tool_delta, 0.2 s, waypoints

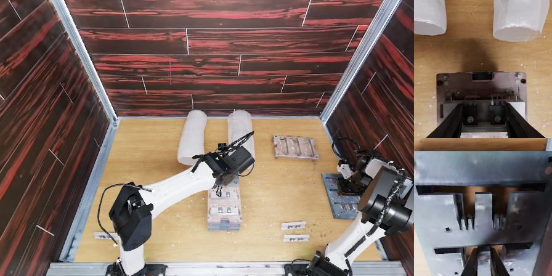R 564 866 404, 5 100 8, 100 -4 -4, 12. L 57 730 403, 6 89 46, 100 -7 0, 44. Camera 890, 0 78 63, 100 1 0

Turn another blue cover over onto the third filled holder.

R500500500500500500488 L498499506500498500456
